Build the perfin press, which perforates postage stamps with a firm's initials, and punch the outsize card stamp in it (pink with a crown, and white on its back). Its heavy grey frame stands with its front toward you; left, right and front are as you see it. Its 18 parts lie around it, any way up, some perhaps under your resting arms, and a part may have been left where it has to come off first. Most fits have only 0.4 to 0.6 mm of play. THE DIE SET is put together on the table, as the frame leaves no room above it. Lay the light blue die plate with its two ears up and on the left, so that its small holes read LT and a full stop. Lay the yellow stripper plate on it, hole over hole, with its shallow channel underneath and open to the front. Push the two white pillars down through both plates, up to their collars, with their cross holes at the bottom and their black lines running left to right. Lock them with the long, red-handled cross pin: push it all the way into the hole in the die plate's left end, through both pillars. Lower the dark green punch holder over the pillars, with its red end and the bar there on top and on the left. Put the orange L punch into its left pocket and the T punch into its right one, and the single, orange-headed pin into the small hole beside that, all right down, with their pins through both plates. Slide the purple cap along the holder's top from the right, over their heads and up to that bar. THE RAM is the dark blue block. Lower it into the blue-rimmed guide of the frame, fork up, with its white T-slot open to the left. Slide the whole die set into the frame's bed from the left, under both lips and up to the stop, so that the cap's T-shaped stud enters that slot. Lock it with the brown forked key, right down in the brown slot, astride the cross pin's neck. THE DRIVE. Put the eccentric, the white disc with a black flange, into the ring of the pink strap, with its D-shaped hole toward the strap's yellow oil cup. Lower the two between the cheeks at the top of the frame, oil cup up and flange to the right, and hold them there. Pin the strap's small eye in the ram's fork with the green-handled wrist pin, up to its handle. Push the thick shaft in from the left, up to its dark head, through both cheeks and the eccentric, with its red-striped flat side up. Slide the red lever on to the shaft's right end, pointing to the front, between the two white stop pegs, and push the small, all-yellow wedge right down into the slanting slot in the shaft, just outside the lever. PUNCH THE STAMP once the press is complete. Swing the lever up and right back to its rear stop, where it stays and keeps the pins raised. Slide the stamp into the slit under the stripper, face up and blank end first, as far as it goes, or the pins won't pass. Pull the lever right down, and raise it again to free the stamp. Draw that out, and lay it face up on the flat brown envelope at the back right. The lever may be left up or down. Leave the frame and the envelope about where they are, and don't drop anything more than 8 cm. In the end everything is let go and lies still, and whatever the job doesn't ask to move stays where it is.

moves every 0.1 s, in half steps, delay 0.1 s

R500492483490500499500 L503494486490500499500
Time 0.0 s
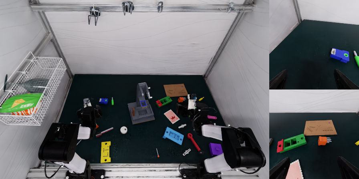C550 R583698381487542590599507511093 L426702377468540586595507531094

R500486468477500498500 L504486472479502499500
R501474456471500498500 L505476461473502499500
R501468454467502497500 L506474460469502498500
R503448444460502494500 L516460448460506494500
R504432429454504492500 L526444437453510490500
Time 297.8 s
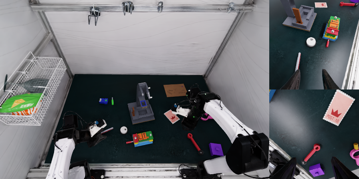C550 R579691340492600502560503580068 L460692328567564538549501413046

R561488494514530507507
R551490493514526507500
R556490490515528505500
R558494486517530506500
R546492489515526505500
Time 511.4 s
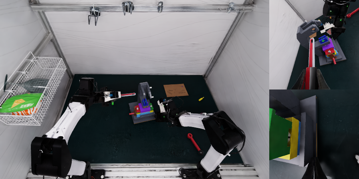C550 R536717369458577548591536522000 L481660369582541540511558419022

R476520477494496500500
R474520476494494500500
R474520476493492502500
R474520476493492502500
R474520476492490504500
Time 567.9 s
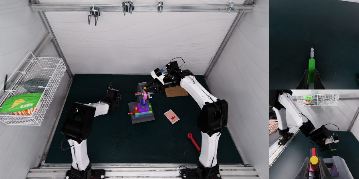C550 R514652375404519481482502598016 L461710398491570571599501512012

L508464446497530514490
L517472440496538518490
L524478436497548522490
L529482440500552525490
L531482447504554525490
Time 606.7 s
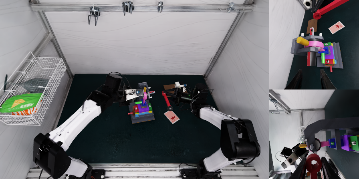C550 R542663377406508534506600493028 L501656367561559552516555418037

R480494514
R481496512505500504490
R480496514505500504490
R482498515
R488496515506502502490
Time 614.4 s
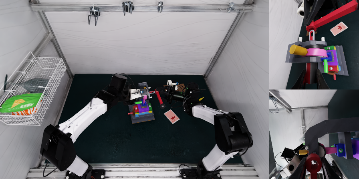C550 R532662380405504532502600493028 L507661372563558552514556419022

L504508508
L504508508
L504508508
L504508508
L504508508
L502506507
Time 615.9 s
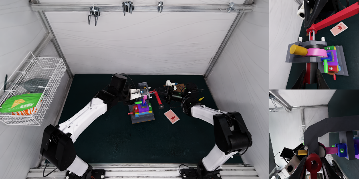C550 R530662379405504531502600493028 L507661372563558552515556419022

R491502497 L504506508
R489502496 L504508506
R489502496 L504506508
R491502497 L504508508
R491502497 L502508507
R491502497 L504508508
R491502497 L502508507
R491502497 L502508505
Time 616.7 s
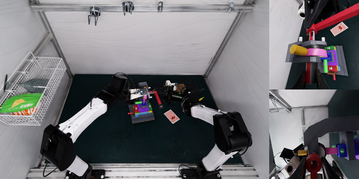C550 R530662379405504532502600493028 L506661372563558552516556419022

R491502495 L504508506
R491502495 L504508506
R491502495 L502508505
R491502495504498499490 L502508505
R491502495510498501490 L502506505
R489502494514498503490 L502508505
R487500493516498503490 L502508505
R486502493510496501490 L502508505
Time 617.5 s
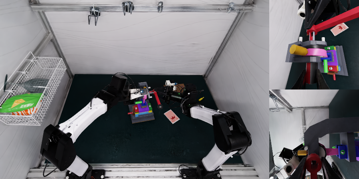C550 R528662379405501533501600498028 L506661373563558552516556419022

R491502495 L502508505
R491502495500498500490 L502508505
R487502493498498499490 L502508505
R489502494 L502508505
R489502494 L502508505
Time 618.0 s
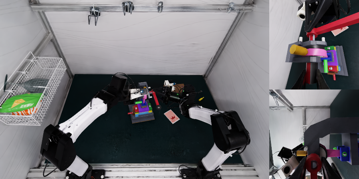C550 R527662379405501533500600499028 L506661373563558552516556419022

R489502494 L502508505
R489502494 L502508505
R489502494 L502508505
R489502494 L502508505
R491502495 L502508505
R491502495 L502508505
R491502495 L502508505
R491502495 L502508505
R491502495 L502508505
R491502495 L502508505
R491502495 L502508505
R484502492500496500490 L502508505
R478502490504496499490 L502508505
R478502490 L502508505
R474502489498496499490 L502508505
R470502488494494498490 L502508505
R469502487492494497490 L503508503
R465502484494494498490 L505508504
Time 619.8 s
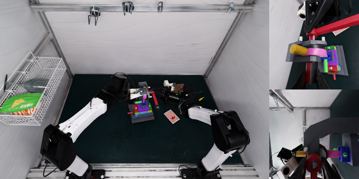C550 R526662379406501534501600499028 L506661373562558553516557419022

R460500482496492499490 L506508502
R462500482496492499490 L506508500
R464502481496490499490 L508508501
R467500480496490499490 L511508498
R467502478496488499490 L511508498
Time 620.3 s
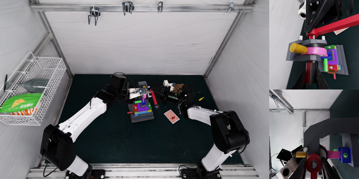C550 R525662380407501537501600500028 L505661374562558553516557419022

R467502478496488499490 L511508498
R467502478496488499490 L511508498
R467502478496488499490 L511508498
R467502478496488499490 L511508498
R467502478496488499490 L511508498
R467502478496488499490 L511508498
R467502478496488499490 L511508498
R467500478496488499490 L511508498
R467502478496488499490 L511508498
R468502476496488499490 L511508498
R478502484496486499490 L511508498
R489502490496486499490 L511508498
R490500492496486499490 L511508498
R498500495496486499490 L512508496
R504502499496486499490 L511508498
R508500501496486499490 L511508498
R505502498496486499490 L511508498
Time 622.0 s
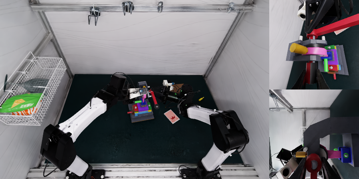C550 R525662380406501534501600499028 L505661374562558553516557420022

R500502494496486499490 L510508497
R496502492498488499490 L508508496
R494502492500490500490 L508508496
R493502491500490500490 L508508496
R491502490502490501490 L508508496
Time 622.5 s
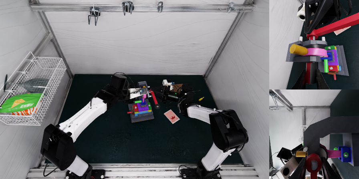C550 R525662380405501532501600499028 L505661374562558553516557420022

R487502489498492499490 L508508496
R485502488496492499490 L508508496
R487502489496492499490 L508508496
R491502490496492499490 L508508496
R493502491496492499490 L508508496
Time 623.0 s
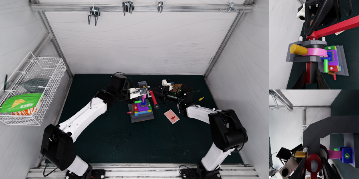C550 R524662380405501532501600500028 L506661374562558553516557420022

R494502492496492499490 L508508496
R496502492496492499490 L508506496
R496502492496492499490 L506508496
R496502492496492499490 L506508496
R496502492498494499490 L506506496
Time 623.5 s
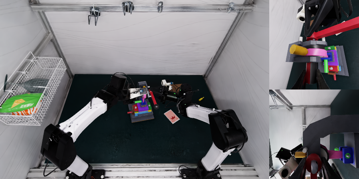C550 R523662380405501531501600499028 L506661374562558553516557419022

R498502493498494499490 L506508496
R498502493 L506508496
R498502493 L506508496
R498502493 L506508496
R498502493 L506508496
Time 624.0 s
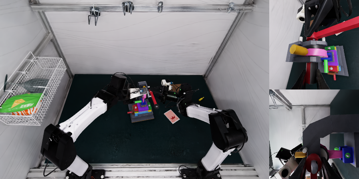C550 R523662380405502531501600498028 L506661374562558553517557419022

R494502492 L506508496
R493502491 L506508496
R488502492 L506508496
R486502491 L506508496
R482500490 L506508496
R481502489 L506508496
R481502489 L506508496
R481502489 L506508496
R481502489 L506508496
R481502489 L506508496
R481502489 L506508496
R482502490 L506508496
R482502490 L506506496
R482500490 L506506496
R482500490 L506508496
R482502490 L506508496
R482502490 L506508496
R482502490 L506508496
R482502490 L506508496
R486500491497498501490 L506508496
R493502491496496501490 L506508496
R489502490490496499490 L506508496
R487502489484496497490 L506508496
R485502488490496499490 L506508496
R485502488498498499490 L506508496
R485500488508498503490 L506508496
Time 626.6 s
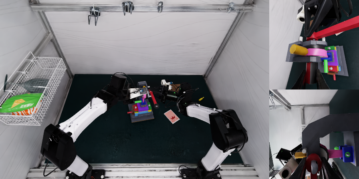C550 R523662380405503530502600496028 L506661374562558553517557419022

R485500488513498505490 L506508496
R483500488513498505490 L506508496
R482500490514498503490 L506508496
R484500490504500501490 L506506496
R484500490498500499490 L508508496
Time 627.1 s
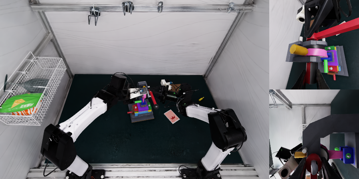C550 R523662380404501530501600499028 L506661374562558553517557419022

R484502490 L508508496
R486502491 L506508496
R486502491 L506508496
R486502491 L506508496
R486502491 L506506496
R486502491 L506508496
R486500491 L508508496
R488500492 L506508496
R488502492 L506506496
R488500492 L508506496
R490502492 L506508496
R493502491 L506508496
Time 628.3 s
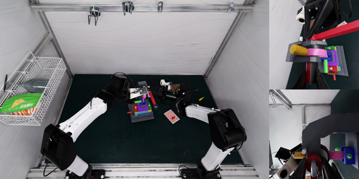C550 R522662380405501530501600499028 L506661374562557553517557419022

R493502491 L506508496
R492502493 L506508496
R492502493 L506508496
R493502491 L506508496
R492500493 L506508496
R492502493 L506508496
R493502491 L506508496
R493502491 L506506496
R497502497 L506508496497504501519
R504502501 L506508496497504501519
R504502501498502499514 L504506495497502501514
R502502501498502499514 L500492489
R504500501498502499511 L498484487
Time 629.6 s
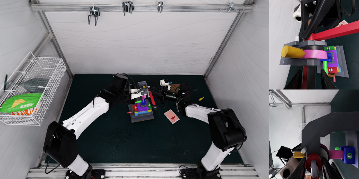C550 R520662378403501526501600498035 L507664375562559552516556418040

R523496525502514501500 L496484488
R526496528502516501500 L495484490
R526496528502516501500 L494486492
R555496519502516501500 L478482478497502501500
R580498507503514499500 L462480463492502504500
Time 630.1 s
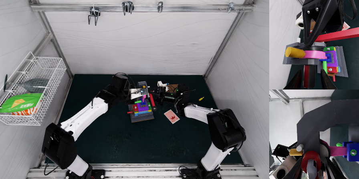C550 R519663376403502523501600497040 L507662374562558552516556419040

R576498501503512499500 L463482466493502502500
R578492489505522498500 L460480469489494500500
R578494483506532496500 L460486475485488499500
R574498483504534495500 L462494480484486498500
R571498504505538493500 L462496489482482496500
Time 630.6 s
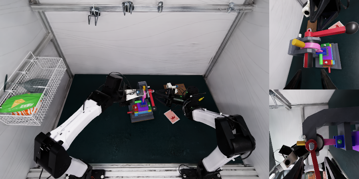C550 R532663373405503532501600495040 L500657367561560551516554417040

R561508519503538492500 L461498495480478495500
R558520522499538491500 L463504498479474495500
R558524522497540490500 L463504498479472495500
R570528531495548485500 L451508494477464494500
R580532537493554483500 L440510490472458495500
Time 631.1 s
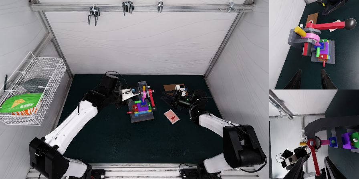C550 R541663374412506547504600493040 L494657365557564551527544415040

R588540546491558478500 L431516484468454495500
R590550551488560475500 L426528481465452496500
R590558553485558471500 L428534477463450496500
R590558553483558469500 L427540472463450498500
R592552551483554464500 L428546469463450498500
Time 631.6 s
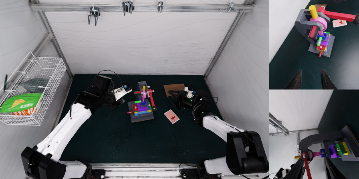C550 R554671381432523569512597480040 L482657361545571554551529419040

R593542554486552461500 L427550466462448499500
R596540553485550459500 L428552464462448499500
R595548548483548458500 L427550462465446498500
R596560540477546456500 L428550458466446499500
R598562536476544453500 L429548456466446499500
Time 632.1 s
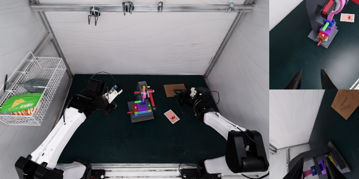C550 R566678388456542579524591466040 L470662354532579551573514433040

R599558531475542451500 L430546457468446500500
R598554528475540449500 L430548457468446500500
R598552522474536446500 L432550453468446501500
R598552515474534446500 L432550451470444502500
R596550510472532446500 L435548450471446503500
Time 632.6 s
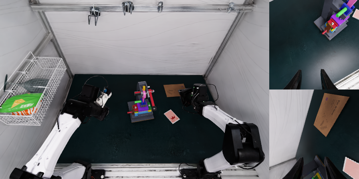C550 R578686394482561578538577448040 L460667346520586547590503456040

R595546508472530446500 L437548448473446503500
R594542505471526443500 L439548451473446503500
R594540503471524443500 L439550451476446502500
R596538499469522443500 L440556454478446503500
R599536496469522443500 L442562452480446504500
